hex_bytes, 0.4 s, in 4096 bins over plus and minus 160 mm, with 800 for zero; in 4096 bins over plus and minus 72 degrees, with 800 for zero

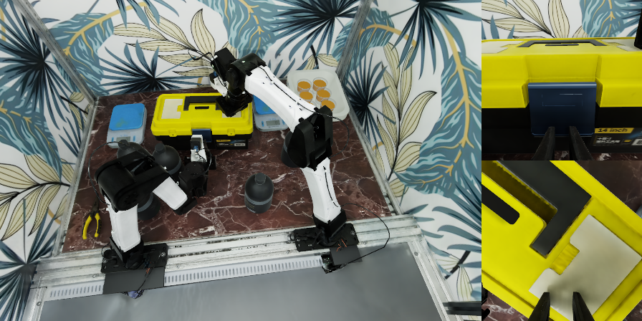R -48 658 587, -20 94 26, 78 -1 63, 20. L -152 736 509, -1 6 100, 100 1 1, 12. Camera 852, -2 86 51, 100 2 0

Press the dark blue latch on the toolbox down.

8008008007FC7FE7FEC857F37FF878800800800DE0
